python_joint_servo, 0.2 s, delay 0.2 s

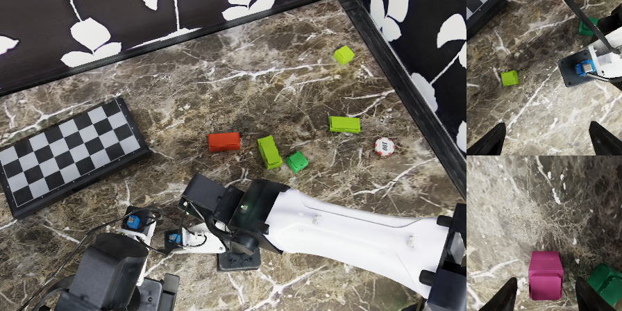R joints 43 104 68 -45 -4 -32, 254 -58 44, 6 15 -99, 96 -27 2, 59. L joints -45 79 63 -48 -5 -9, 240 86 151, 35 -24 -90, -56 -83 0, 86. Camera 132 -15 763, 36 -14 -92, -35 -94 0
right.servo_j([0.756, 1.811, 1.185, -0.791, -0.068, -0.566])
right.gripper.move(0.059)
left.servo_j([-0.790, 1.384, 1.091, -0.845, -0.094, -0.162])
left.gripper.move(0.086)

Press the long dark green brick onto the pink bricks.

right.servo_j([0.743, 1.674, 1.217, -0.867, -0.067, -0.554])
left.gripper.move(0.087)
